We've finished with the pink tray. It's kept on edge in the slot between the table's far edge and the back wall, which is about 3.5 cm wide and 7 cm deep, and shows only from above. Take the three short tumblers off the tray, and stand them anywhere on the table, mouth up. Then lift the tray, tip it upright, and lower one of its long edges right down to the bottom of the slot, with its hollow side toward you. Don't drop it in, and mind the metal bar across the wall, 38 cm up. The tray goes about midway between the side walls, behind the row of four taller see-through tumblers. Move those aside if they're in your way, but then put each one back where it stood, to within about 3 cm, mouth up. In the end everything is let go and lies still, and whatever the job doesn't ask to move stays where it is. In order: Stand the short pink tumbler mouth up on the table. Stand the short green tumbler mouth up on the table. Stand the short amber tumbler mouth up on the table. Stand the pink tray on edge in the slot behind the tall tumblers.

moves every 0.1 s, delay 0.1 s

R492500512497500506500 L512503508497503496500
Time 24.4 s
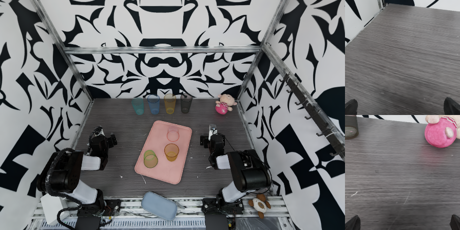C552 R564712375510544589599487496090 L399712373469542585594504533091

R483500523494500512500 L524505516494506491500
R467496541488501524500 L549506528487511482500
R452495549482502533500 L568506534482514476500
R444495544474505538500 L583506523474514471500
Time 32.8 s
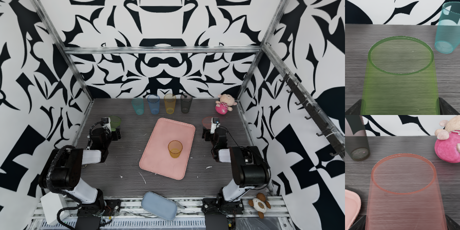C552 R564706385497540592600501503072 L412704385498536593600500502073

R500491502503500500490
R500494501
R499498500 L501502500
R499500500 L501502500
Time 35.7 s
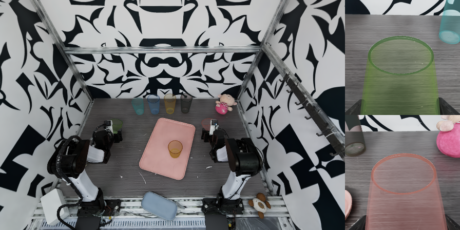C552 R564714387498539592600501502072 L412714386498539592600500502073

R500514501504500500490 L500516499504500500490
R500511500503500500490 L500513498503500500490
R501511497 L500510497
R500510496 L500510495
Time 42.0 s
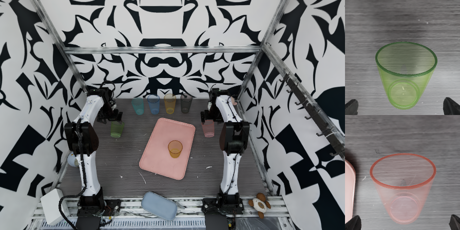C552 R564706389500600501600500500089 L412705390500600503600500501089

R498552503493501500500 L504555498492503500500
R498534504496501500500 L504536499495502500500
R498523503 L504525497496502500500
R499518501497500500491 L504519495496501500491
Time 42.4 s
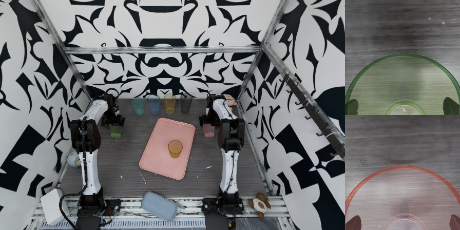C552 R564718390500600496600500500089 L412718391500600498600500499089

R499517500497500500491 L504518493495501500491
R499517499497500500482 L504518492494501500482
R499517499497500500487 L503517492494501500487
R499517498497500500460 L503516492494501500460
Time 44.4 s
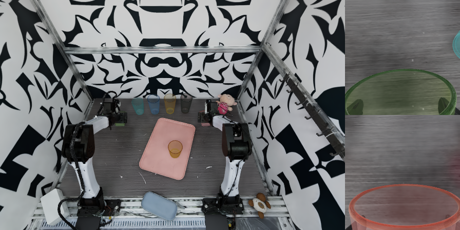C552 R561716413498573568600501502078 L416715414501572570600502497079

R493435505552498501490 L503439505550500497490
R494439498545498501490 L503442498544500497490
R495443495538498501490 L503446495537500497490
R495446501529498501490 L503449501528500497490
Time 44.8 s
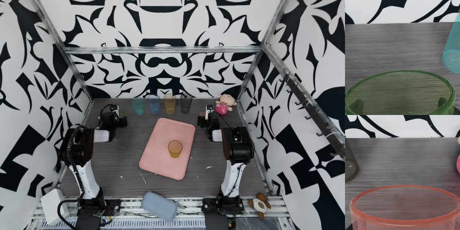C552 R560713410497546589600501503078 L416712411501545589600502498078

R496448506523499500490 L502451506522500498490
R496450510519499500490 L501453510518500498490
R496452511517499500490 L501453511517500498490
R497454509516499500490 L500456510515499498490
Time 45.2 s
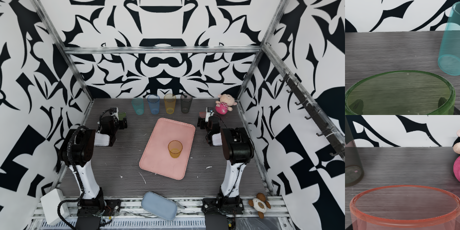C552 R560711409496538592600501504078 L417710409502537593600501497078

R497456509515499500490 L500457509515499498490
R498458508514499500490 L500460508514500498490
R498465507512499500490 L500465507512500499490
R499477505508499500490 L500477505508500500490
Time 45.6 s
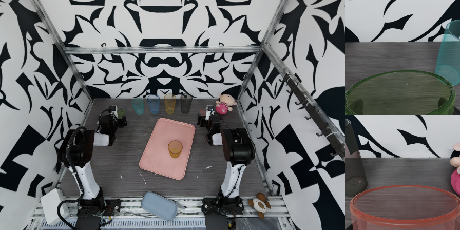C552 R560704410496531595600501504078 L417704410502530595600500498078

R499490503504500500490 L500489503504500500490
R499497502 L500497502
hold
hold
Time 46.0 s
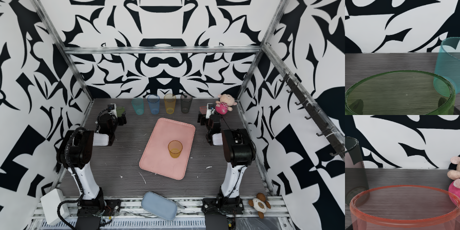C552 R559700411496525597600500505078 L417700411502525597600500498078

hold
hold
R502505505501500500507 L499505504501500500507
R503510508502500501500 L498509507
R505521513503501501500 L497519511504499500500
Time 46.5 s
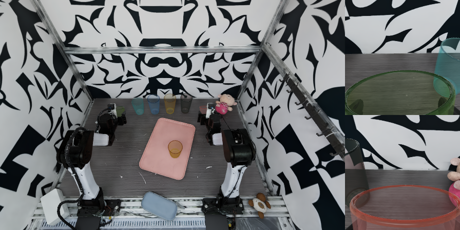C552 R559699412495524597600500505078 L417699412502524597600500498078

R508535515503502501500 L495533513504499500500
R507542512 L495540509
R507538507 L495536505
R507525504 L496521503
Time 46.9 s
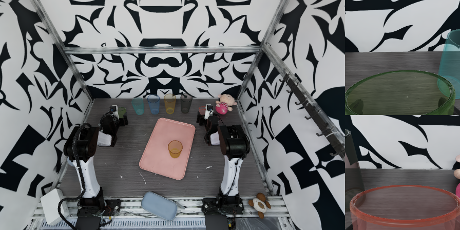C552 R559707416495522598600500505078 L417707415502522598600500498079

R507516503503501500500 L497513503503499500500
R507512502 L497511502
R507513500 L497512501
R507513497 L496513498
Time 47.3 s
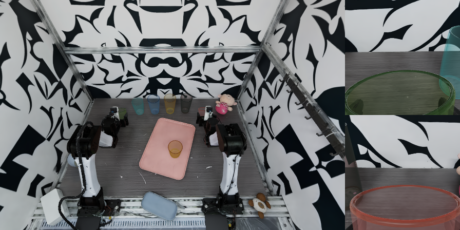C552 R559709417495518598600500505078 L417709415502518598600500498079

R507514493 L496513495
R507516488497501500500 L496514489
R508518482496501500500 L497513485
R508519478496501500500 L497515480497499500500
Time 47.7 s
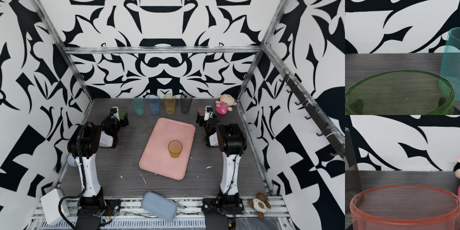C552 R559709416495516599600500505078 L417709415502517599600500497079

R508514478497501500500 L497513479
R507512478 L496512479
R507514478496501500500 L496513478496499500500
R507515480496501500500 L497514481495499500500
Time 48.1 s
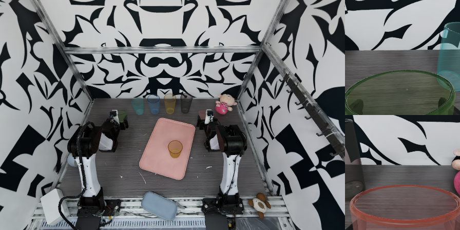C552 R559710411496516599600500504078 L417710411503515599600500497079

R507515483496501500500 L497515483495499500500
R507515487495501500500 L497515487494499500500
R506515489495501500500 L497515489494499500500
R506515491495501500500 L497515490494499500500
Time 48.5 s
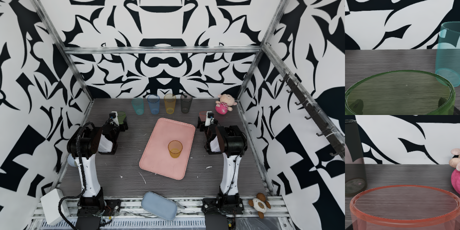C552 R560710408495515599600500505078 L417710408503513599600500497079

R506515491494501500500 L497515490494499500500
R506515492494501500500 L497515491494499500500
R506515492494501500500 L497515491493499500500
R506515493495501500500 L497515492493499500500
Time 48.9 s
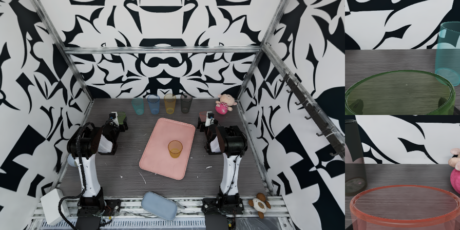C552 R560710407496515599600500504078 L417710407503513599600500497079

R504515495495501500500 L497514494494499500500
R503515496495501500500 L497514496494499500500
R502514497495501500500 L497514497494499500500
R502514497495501500500 L497514497495499500500
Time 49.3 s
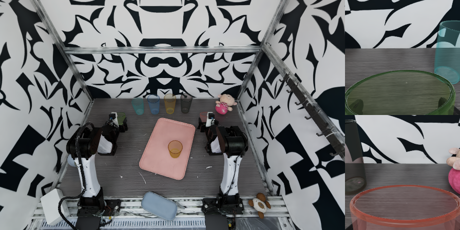C552 R561710407496515599600500504078 L417710406503514599600500497079

R502514497495500500500 L497513497495499500500
R501514497495500500500 L497513497495499500500
R501513497495500500500 L498513497495499500500
R501513497495501500500 L498513497495499500500
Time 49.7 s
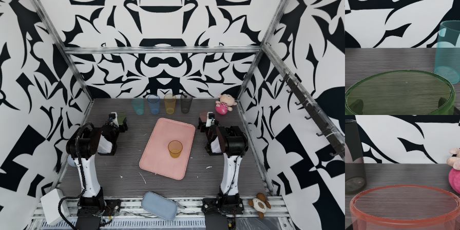C552 R561710406495515599600501505078 L417710406502514599600500498079

R501513497495501500500 L498513497495499500500
R501513496496501500509 L498512496496499501509
R501513494496501500500 L498512494496499501500
R501513491497501500500 L498512491497499501500
R502513489 L498512489498499500500
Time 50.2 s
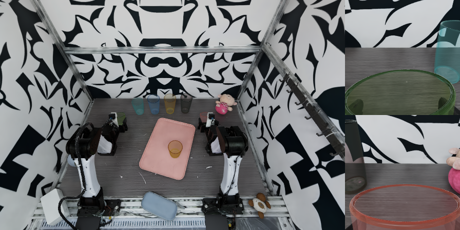C552 R561711405495515599600501505078 L417710406502514599600499498079

R501506490501500500500 L498512488499500500500
R500486497509500500500 L498511488500500500500
R499474500514500500500 L500500491504500501500
R498468501516500501500 L503479499512501501500
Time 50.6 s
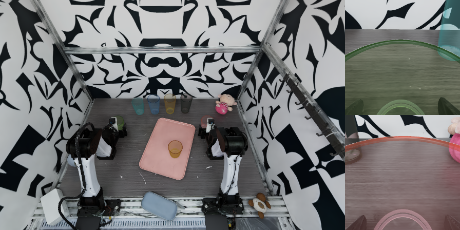C552 R562722399496528596600501504077 L415719399501525597600500499078

R498465503517500501500 L504469503516501500500
R498464505517500501500 L504464506518501500500
R497465508517500501500 L504462509518501500500
R497466510516500501500 L504462511518502500500
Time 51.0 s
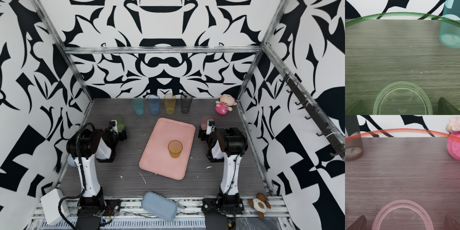C552 R562722396496527596600501504077 L415722396500528596600500500078

R497467510515500501500 L505463512517502500500
R497467510515500501500 L505463512517502500500
R497468510515500500500 L505464511517502500500
R497470510514499500500 L505465511516502500500
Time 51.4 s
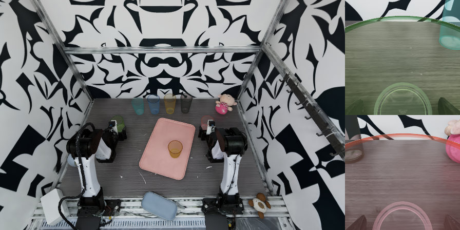C552 R562721397496524597600501504077 L415721396500526597600500500078

R498473509512500500500 L505468510515502500500
R499477507510500500500 L504472509513502500500
R499482505507500500500 L503477506510501500500
R499489503505500500500 L502484503507501500500
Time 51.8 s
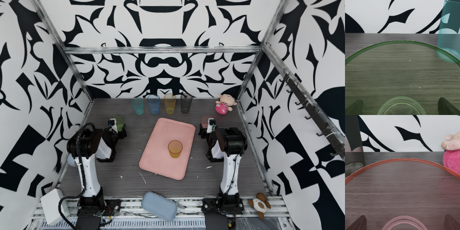C552 R562716398497516599600500503077 L415716398501518598600500499078

R499493502 L502489502505501500500
R499496501 L501493501503500500500
L500496501
L500498501
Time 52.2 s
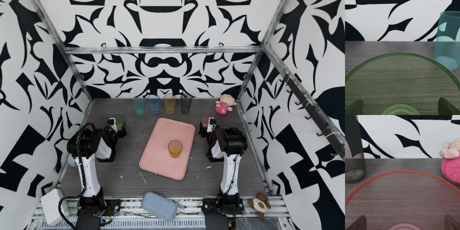C552 R562713399497513599600500503077 L416713399501514599600500499078

L500498501
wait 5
R500500500499499500514 L500499500500500500514
R500500500499499500512 L500499500500500500512
R500499500500499500507 L500499499500500500507
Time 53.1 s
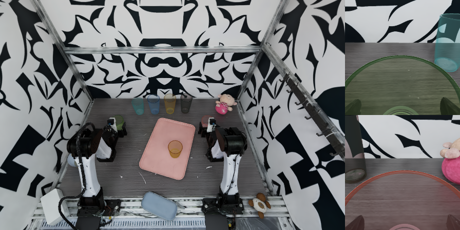C552 R562713399497513599600500503085 L416712399501512599600500499086

hold
R501494491497500500500 L500496491497500500500
R501489483495500500500 L500491482494500500500
R502484466491501500500 L500485465490500500500
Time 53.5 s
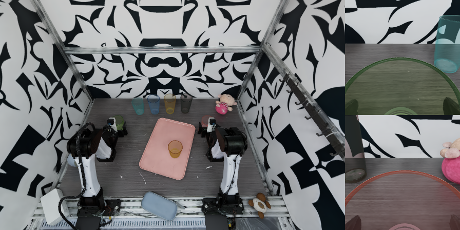C552 R562713398497514599600500503089 L416712398501512599600499499089

R502483454487501500500 L500482452486500500500
R500480458486500499500 L500478456485500501500
R498477468486500499500 L500477465485500501500
R482483485481495498500 L501483477485500501500
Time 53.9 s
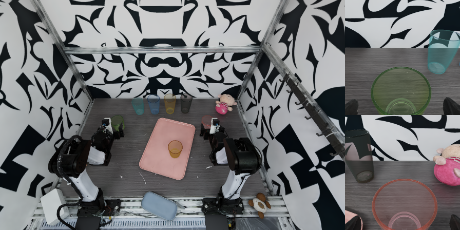C552 R562699387497517599600500503089 L415697387501514599600499499089

R467494493475491496500 L501495481484500501500
R443509497468484493460 L501513487483500501500
R429520493463480489460 L500520492486500501500
R423528477459477485469 L500521495489500501500
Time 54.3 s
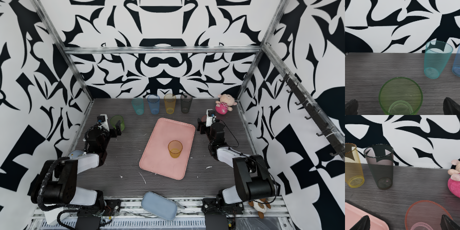C552 R549685388485528595599499516060 L415688383501519598600499499089

R425528464459476482490 L501516495492500501500
R434524447459475480495 L501512496494500501500
R442521436460475478500 L501510497495500501500
R455520422461475475500 L500507497496500501500
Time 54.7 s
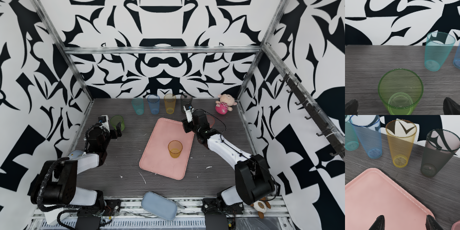C552 R520681382467556576590494543040 L415691383501524597600499499089

R463520412463474473500 L500504498
R478531404464475471500
R489540401465475470500 L500498500
R503549415469480473500 L500496500
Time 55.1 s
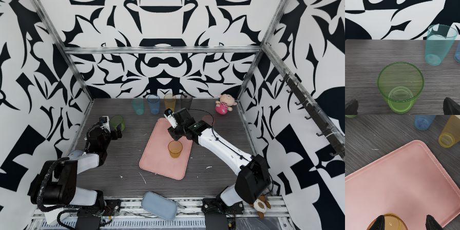C552 R503680360463579548573492568040 L415693382501528596600500499089

R511548432474485476500 L500496501
R514535457482492483500 L500497501
R513524474488496488500
R512518483491498492500
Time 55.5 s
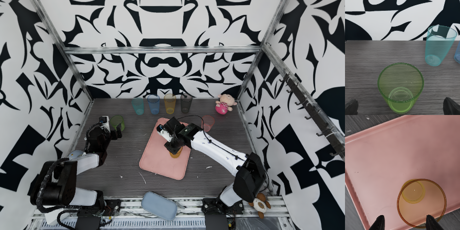C552 R501688343473592528560494579040 L415693382501528596600500499089

R511516486492498493500
R509515488493499494500
R509515488493499494500
R508514489494499495500
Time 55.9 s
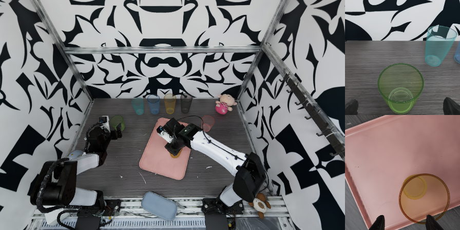C552 R503690342475593525560495580040 L415692382501527596600500499089

R506511492495499496500
R503506495497499498500
R500501498
hold
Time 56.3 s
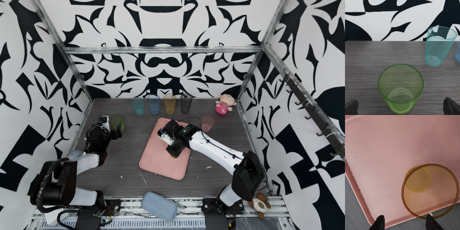C552 R504693339479596520559496581040 L415692382501527596600500499089

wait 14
R496507503
R494514505
R490530508
R488545509
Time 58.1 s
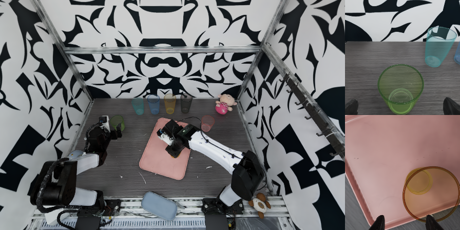C552 R503694340478595520558496581040 L415692382501527596600500499089

R489546508
R490537508
R492519508502501502493
R495509506502501503493
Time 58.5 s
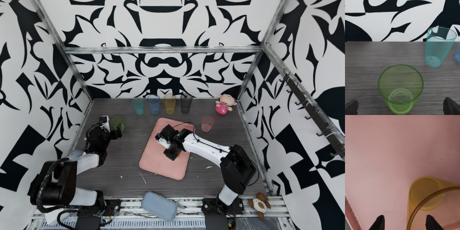C552 R501707341480596518558497582039 L415692382501527596600500499089

R498505503501501502484
R500506501500501500488
R502507499500501500481
R502507499499501499486
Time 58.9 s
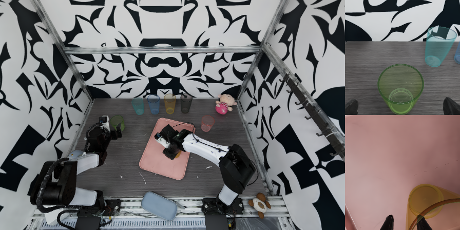C552 R499707343477595520558496582019 L415692382501527596600500499089

R502506499499501499484
R501503500500501500491
R502489500500501500493 L506494500497502499460
R503475501500502500493 L511488500494503498460
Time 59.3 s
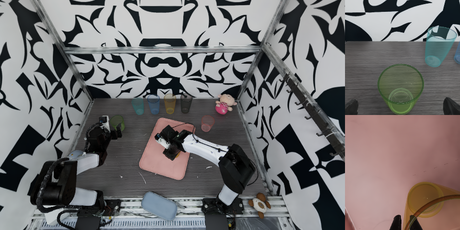C552 R500708343478595520558496582007 L415692382501527596600500499080

R519463510500506500493 L534502493482509496466
R533453520500511500493 L553520484470514494486
R559463529501518501493 L566546467457517494492
R577475533501523500493 L567565451449517495500
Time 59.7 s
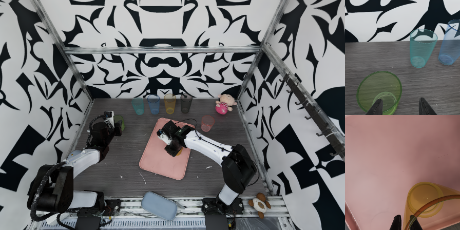C552 R505702346480596520564497577007 L427688384511537592599497489037

R588488526501525500493 L560569430444515498500
R590497518500524499493 L553568417441514501500
R589500508500524499493 L541556403440511506500
R587498505501523500493 L532545393440510509500
